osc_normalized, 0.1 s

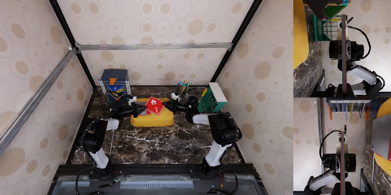R 378 -67 202, 24 97 0, 0 0 -100, 5. L 348 67 202, 24 -97 0, 0 0 100, 5. Camera -123 54 879, 64 0 -77, -1 -100 -1

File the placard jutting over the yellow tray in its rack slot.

[-0.002, -0.002, 0.003, 0.000, 0.000, 0.000, 1.00, -0.001, 0.003, 0.000, -0.001, -0.001, -0.004, 1.00]
